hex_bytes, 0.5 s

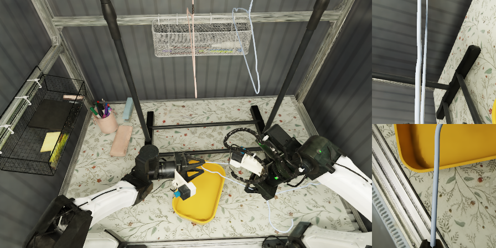R 171 632 267, -45 89 1, 52 25 81, 3. L 32 663 360, 98 13 16, -8 95 -29, 37. Camera 871, -2 77 64, 100 3 0

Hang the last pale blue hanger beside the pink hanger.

800800800800800800FFF7F67FC7FB7FD80880D9B9
